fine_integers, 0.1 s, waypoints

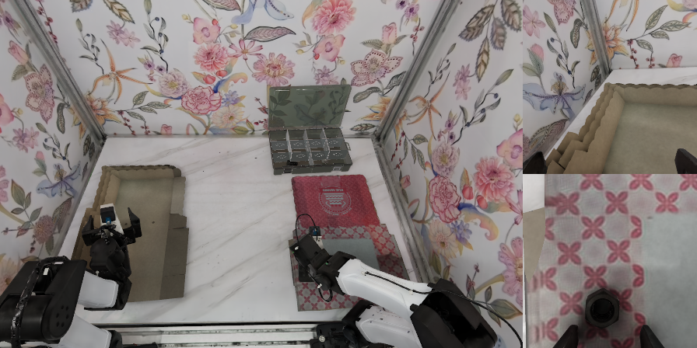R 195 -232 23, 43 -9 -90, -9 -99 5, 47. L 356 341 139, 95 31 -8, 29 -94 -20, 95. Camera -108 -28 900, 60 -8 -79, -11 -99 2
19549,-23212,2307,29913,-1234,6747,4656,35592,34070,13939,-20832,-1187,-18530,9460

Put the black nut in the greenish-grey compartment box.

21463,-22953,1577,29874,-2071,7722,4734,35592,34074,13950,-20827,-1189,-18534,9460
